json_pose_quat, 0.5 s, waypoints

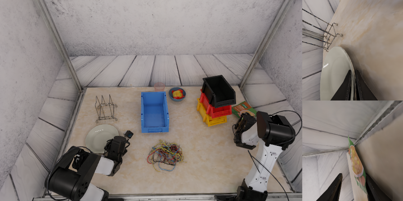R 447 -490 32, 80 -52 -30, -24 18 -95, 51. L 306 272 23, 79 18 -58, -32 -69 -65, 8. Camera -140 88 867, 66 -1 -75, -2 -100 0
{"right": {"position": [0.447, -0.490, 0.032], "rotation": [0.286, -0.375, 0.714, -0.517], "gripper": 0.051}, "left": {"position": [0.306, 0.272, 0.023], "rotation": [0.250, -0.836, 0.303, -0.384], "gripper": 0.008}}

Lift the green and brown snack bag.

{"right": {"position": [0.447, -0.488, 0.025], "rotation": [0.277, -0.389, 0.716, -0.510], "gripper": 0.052}, "left": {"gripper": 0.000}}
